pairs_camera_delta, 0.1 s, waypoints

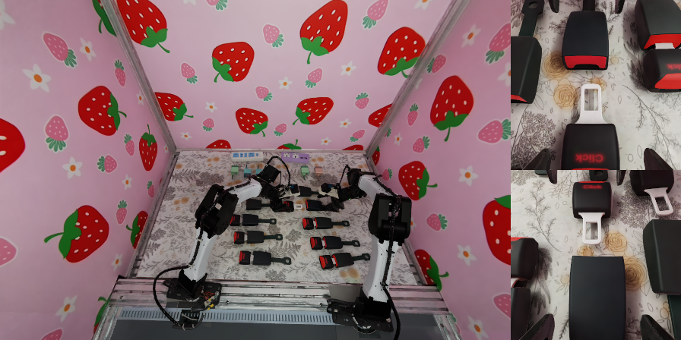R 312 153 974, -74 40 54, 4 -77 63, 66. L 152 158 971, 71 48 51, -4 76 -65, 71. Camera 903, -1 -63 -78

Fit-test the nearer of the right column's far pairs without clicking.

R: position x=+0 y=+12 z=+15 rotation rx=-0.4 ry=-0.4 rz=-0.5 grip=+1 | L: position x=+5 y=+9 z=+19 rotation rx=+0.8 ry=-0.2 rz=-0.7 grip=-1
